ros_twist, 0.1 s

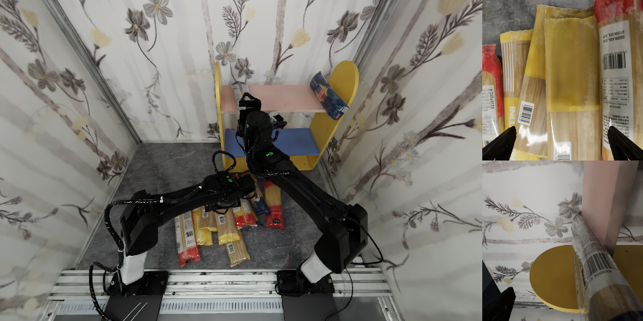R 474 -84 448, 99 12 7, 7 5 -100, 93. L 274 19 112, 31 24 -92, 25 -95 -17, 94. Camera -58 -61 800, 64 -1 -77, -1 -100 1

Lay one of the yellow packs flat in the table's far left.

right_twist: {linear: {x: 0.000, y: 0.000, z: 0.000}, angular: {x: -0.01, y: -0.03, z: 0.03}}
right_gripper: {position: 0.095}
left_twist: {linear: {x: 0.008, y: 0.001, z: -0.001}, angular: {x: 0.00, y: 0.00, z: 0.00}}
left_gripper: {position: 0.095}
